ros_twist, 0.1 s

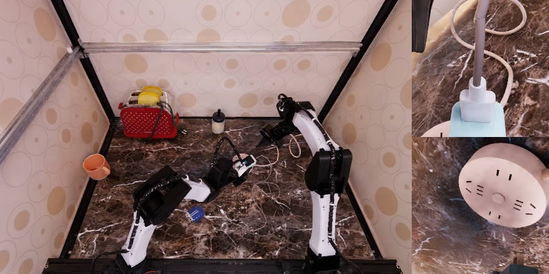R 444 -164 150, -1 57 -82, -65 -63 -43, 0. L 374 -114 103, 59 -75 -28, -80 -53 -28, 27. Camera -124 62 885, 64 0 -77, 0 -100 1

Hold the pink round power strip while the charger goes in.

right_twist: {linear: {x: 0.000, y: 0.000, z: 0.000}, angular: {x: 0.00, y: 0.00, z: 0.00}}
right_gripper: {position: 0.000}
left_twist: {linear: {x: 0.011, y: -0.012, z: -0.023}, angular: {x: -0.06, y: 0.06, z: 0.02}}
left_gripper: {position: 0.000}
